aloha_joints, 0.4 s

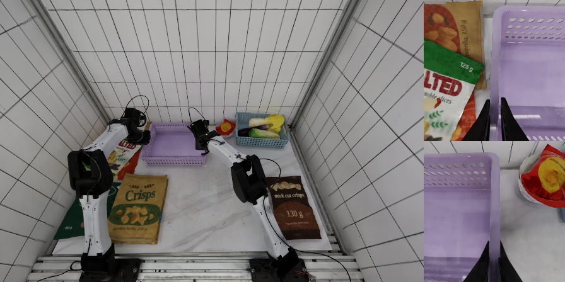R joints 31 143 125 -39 18 27, 549 -33 68, 61 0 -79, -1 -100 -1, 11. L joints -1 134 117 -49 0 -1, 556 294 82, 42 -2 -91, 0 -100 2, 13. Camera -54 -65 801, 65 0 -76, 0 -100 0
[-0.022, 2.336, 2.043, -0.852, 0.001, -0.026, 0.14, 0.537, 2.499, 2.187, -0.680, 0.321, 0.467, 0.12]

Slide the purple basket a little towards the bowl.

[-0.035, 2.339, 2.027, -0.850, -0.018, -0.033, 0.00, 0.538, 2.503, 2.178, -0.659, 0.335, 0.439, 0.00]
